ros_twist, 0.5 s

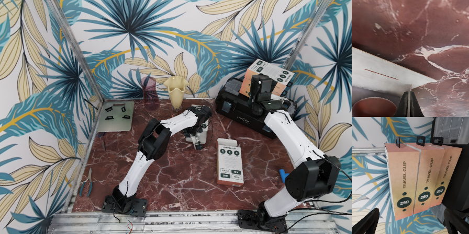R 485 -288 335, 81 -47 -34, -30 17 -94, 89. L 401 32 35, 24 13 -96, -45 89 1, 2. Camera -135 55 883, 61 6 -79, 10 -100 0

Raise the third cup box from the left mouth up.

right_twist: {linear: {x: 0.000, y: 0.000, z: 0.000}, angular: {x: 0.00, y: 0.00, z: 0.00}}
right_gripper: {position: 0.090}
left_twist: {linear: {x: 0.003, y: -0.008, z: 0.001}, angular: {x: -0.01, y: -0.03, z: -0.01}}
left_gripper: {position: 0.000}
